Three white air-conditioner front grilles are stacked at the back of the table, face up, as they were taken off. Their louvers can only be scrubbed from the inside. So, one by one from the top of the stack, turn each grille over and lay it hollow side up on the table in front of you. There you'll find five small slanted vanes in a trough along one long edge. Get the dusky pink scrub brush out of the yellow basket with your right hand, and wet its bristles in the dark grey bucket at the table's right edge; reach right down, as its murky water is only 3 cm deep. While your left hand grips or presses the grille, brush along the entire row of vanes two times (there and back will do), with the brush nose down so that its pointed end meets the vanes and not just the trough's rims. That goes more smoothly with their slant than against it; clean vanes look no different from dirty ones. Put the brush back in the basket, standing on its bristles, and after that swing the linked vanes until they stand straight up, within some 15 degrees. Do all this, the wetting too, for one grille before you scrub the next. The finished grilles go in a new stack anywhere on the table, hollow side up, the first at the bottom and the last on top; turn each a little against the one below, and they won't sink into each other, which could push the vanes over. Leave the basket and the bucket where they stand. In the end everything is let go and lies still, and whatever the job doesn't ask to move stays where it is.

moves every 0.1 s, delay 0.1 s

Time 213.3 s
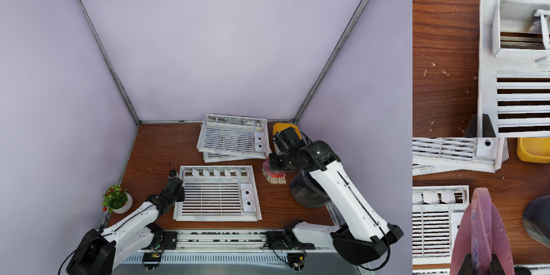C551 R566655339502591541600499498018 L459714336509581558599490498006

R467505521504501502490
R459508521503499502490
R467504520504500502490
R467504520504500502490
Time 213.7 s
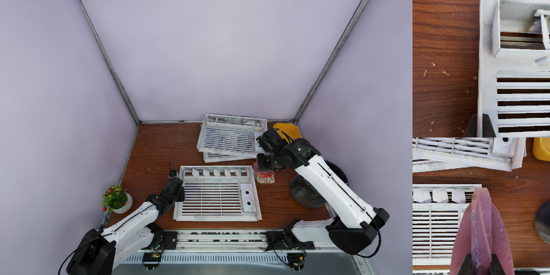C551 R556660341501592539600498501018 L459714336509581558599490498006

R463503520504499502490
R458504521503498502490
R464503520503499503490
R469502519503500503490
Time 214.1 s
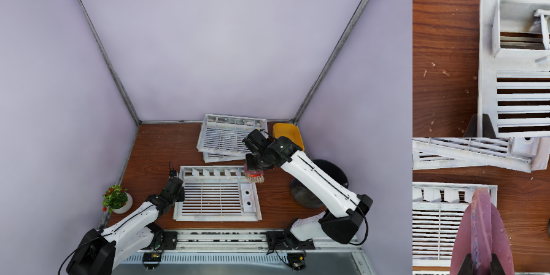C551 R546663344500593537600498505018 L459714336509581558599490498006

R473501516504500503490
R472500515503499503490
R474501514503499503490
R477500514503499502490
